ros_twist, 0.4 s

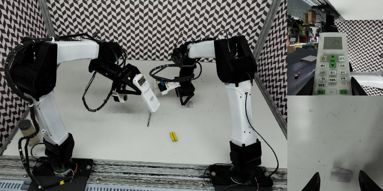R 353 -131 44, -7 5 -100, 98 21 -6, 57. L 191 40 233, -39 -89 -26, 92 -38 -8, 53. Camera -393 4 707, 75 4 -66, 5 -100 0

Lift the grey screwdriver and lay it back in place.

right_twist: {linear: {x: -0.031, y: 0.097, z: -0.001}, angular: {x: 0.24, y: 0.14, z: 0.60}}
right_gripper: {position: 0.051}
left_twist: {linear: {x: 0.002, y: -0.001, z: 0.001}, angular: {x: 0.00, y: 0.00, z: 0.00}}
left_gripper: {position: 0.012}
